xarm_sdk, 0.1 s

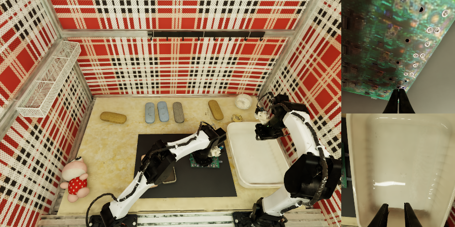R 314 -361 174, 16 2 -99, 9 -100 0, 20. L 259 -83 32, -2 4 -100, -96 -29 1, 3. Camera -128 80 895, 64 -3 -77, -2 -100 1
right.set_servo_cartesian([313.7, -360.9, 174.4, -179.9, -9.1, 5.2])
right.set_gripper_position(181)
left.set_servo_cartesian([259.0, -83.0, 32.4, 179.6, 2.6, -73.0])
left.set_gripper_position(32)

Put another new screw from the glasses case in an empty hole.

right.set_servo_cartesian([313.7, -360.9, 174.4, -179.8, -9.2, 5.3])
right.set_gripper_position(184)
left.set_servo_cartesian([260.4, -84.7, 29.5, 179.9, 2.3, -73.0])
left.set_gripper_position(0)
